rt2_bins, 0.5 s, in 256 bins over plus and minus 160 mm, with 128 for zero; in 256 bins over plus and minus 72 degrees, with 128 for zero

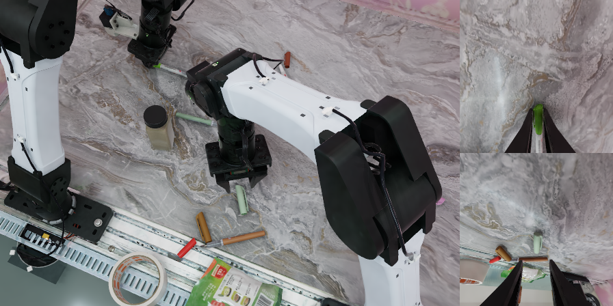R 154 -1 58, -22 -15 -96, 54 -84 1, 39. L 374 304 16, -1 28 -96, 100 -1 -1, 14. Camera -84 -78 703, 40 16 -90, 38 -93 0

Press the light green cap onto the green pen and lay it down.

0 128 124 106 128 128 125 145 127 127 128 128 129 127 255
